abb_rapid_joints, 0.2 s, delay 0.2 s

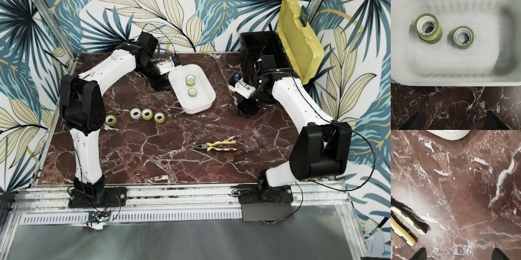R joints 5 80 65 -59 -11 -39, 290 -243 144, 22 22 -95, 72 -69 1, 61. L joints -24 120 104 -50 17 43, 440 62 124, 23 -43 -88, -93 -35 -7, 63. Camera -174 -34 842, 47 -2 -88, -3 -100 1
T_ROB_R: MoveAbsJ [5.4,80.4,65.1,-58.9,-11.2,-39.0], vmax, fine, tool0;
T_ROB_R: g_MoveTo 60.8;
T_ROB_L: MoveAbsJ [-23.5,119.9,104.3,-50.1,17.5,43.3], vmax, fine, tool0;
T_ROB_L: g_MoveTo 63.5;

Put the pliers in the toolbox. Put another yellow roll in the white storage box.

T_ROB_R: MoveAbsJ [13.6,75.0,55.2,-53.7,-14.3,-45.4], vmax, fine, tool0;
T_ROB_R: g_MoveTo 60.2;
T_ROB_L: MoveAbsJ [-19.2,110.0,90.6,-47.1,21.4,51.4], vmax, fine, tool0;
T_ROB_L: g_MoveTo 64.4;
